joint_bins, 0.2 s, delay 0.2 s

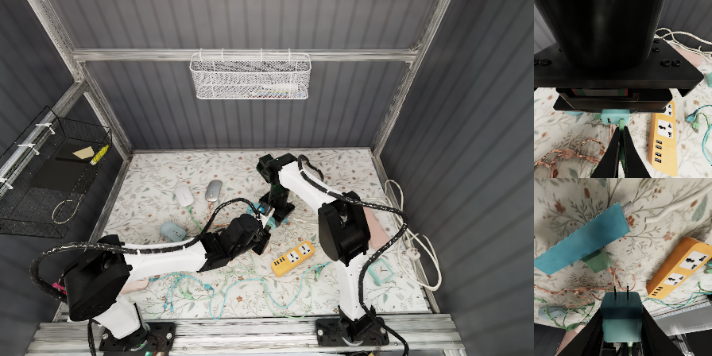R joints 29 118 102 -77 -10 71, 317 -90 111, -15 13 -98, -66 -75 0, 41. L joints -58 96 54 7 -14 -10, 277 -67 129, 62 -54 -57, -66 -75 0, 7. Camera -124 -63 885, 63 -1 -78, -2 -100 0

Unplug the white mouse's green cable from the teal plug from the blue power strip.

126 129 129 131 141 128 0 125 122 133 110 125 123 0
